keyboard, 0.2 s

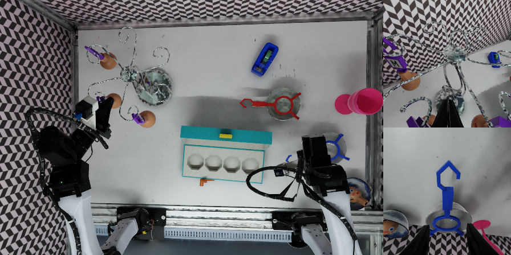R 298 946 -127, 19 98 6, -29 0 96, 45. L -303 746 54, 45 39 81, 88 -1 -48, 0. Camera 1071, -10 99 -2, 100 10 0

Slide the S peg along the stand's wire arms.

R> x1 L> a4 w3 e3
